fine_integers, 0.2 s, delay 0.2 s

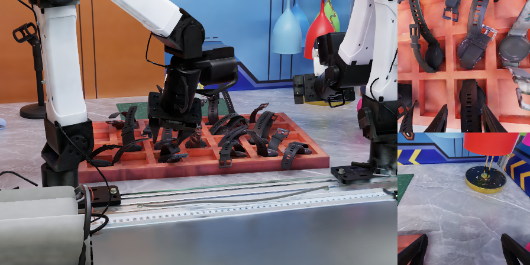R 374 -318 82, 91 -15 -40, -14 -99 4, 96. L 147 94 67, 47 11 -87, -9 -98 -18, 46. Camera -1071 299 471, 93 -21 -30, -22 -98 0
37421,-31751,8169,25334,-1513,16553,9640,14735,9413,6657,-28971,1918,-7175,4550

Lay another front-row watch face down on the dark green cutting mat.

37424,-31758,8181,25327,-1514,16556,9640,15065,9132,5484,-29074,1932,-7255,4556
